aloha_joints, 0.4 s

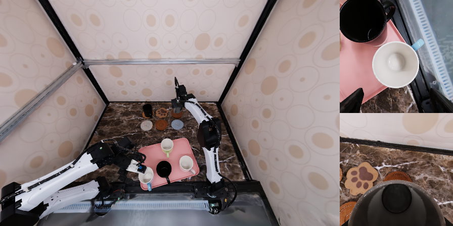R joints 19 129 121 -44 7 9, 561 -136 169, 62 8 -78, 13 -99 0, 80. L joints -47 61 48 -64 26 60, 79 113 140, -17 -45 -88, -94 34 1, 95. Camera -61 -58 798, 64 -1 -77, -1 -100 0
[-0.821, 1.059, 0.833, -1.116, 0.446, 1.041, 0.99, 0.329, 2.245, 2.117, -0.771, 0.127, 0.150, 0.84]

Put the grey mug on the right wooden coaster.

[-0.910, 1.118, 0.723, -0.906, 0.422, 0.949, 1.00, 0.303, 2.489, 2.357, -0.828, 0.091, 0.129, 0.69]
